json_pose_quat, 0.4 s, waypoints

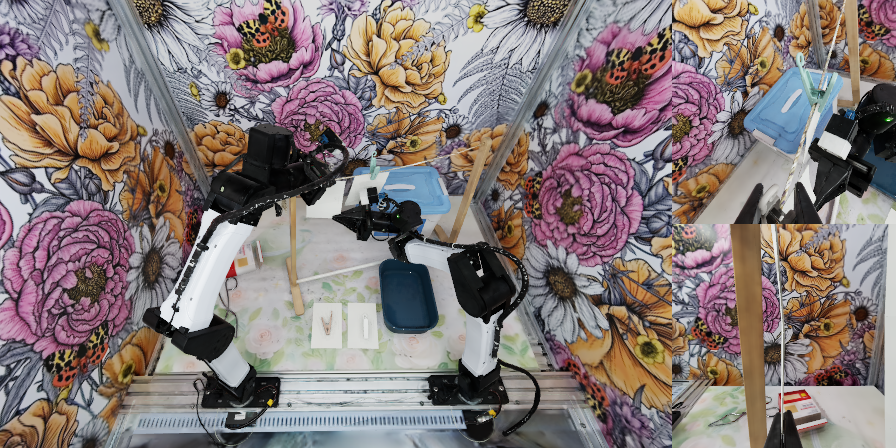R 365 45 302, -1 98 18, 100 0 2, 1. L 345 63 472, 66 -63 -40, -75 -58 -32, 20. Camera -156 55 882, 65 -1 -76, -1 -100 0
{"right": {"position": [0.365, 0.045, 0.302], "rotation": [0.540, -0.447, -0.458, -0.547], "gripper": 0.001}, "left": {"position": [0.345, 0.063, 0.472], "rotation": [0.110, 0.709, -0.444, 0.537], "gripper": 0.020}}

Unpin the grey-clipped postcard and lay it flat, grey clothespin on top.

{"right": {"position": [0.365, 0.044, 0.297], "rotation": [0.540, -0.439, -0.459, -0.553], "gripper": 0.000}, "left": {"rotation": [0.111, 0.710, -0.446, 0.533], "gripper": 0.012}}
